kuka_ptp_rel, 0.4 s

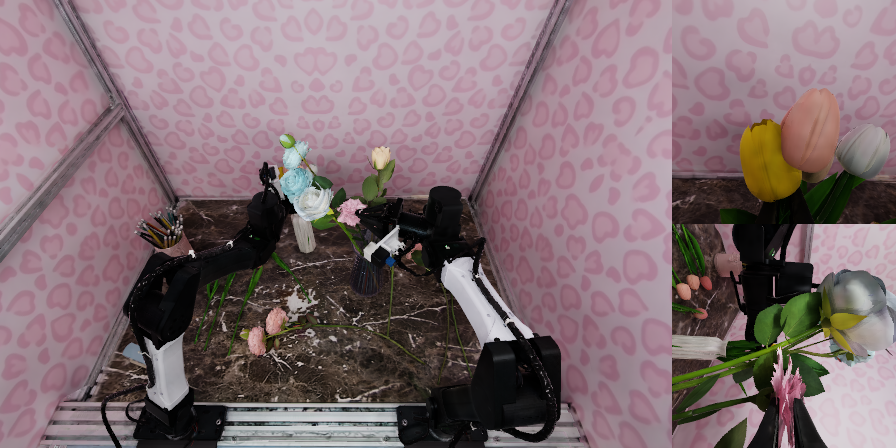R joints 6 79 63 7 -61 -101, 358 -117 341, 36 93 -9, 0 9 100, 12. L joints -27 113 77 35 -20 -12, 549 78 262, 99 -14 -4, -13 -97 22, 7. Camera -125 -67 885, 65 1 -76, 0 -100 -1

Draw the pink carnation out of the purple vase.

R: PTP_REL {A1 2.63, A2 3.37, A3 20.70, A4 -19.13, A5 2.45, A6 -0.37}
R: GRIP(0.0)
L: PTP_REL {A1 -0.06, A2 0.14, A3 0.01, A4 -0.02, A5 0.12, A6 -0.04}
L: GRIP(0.0)
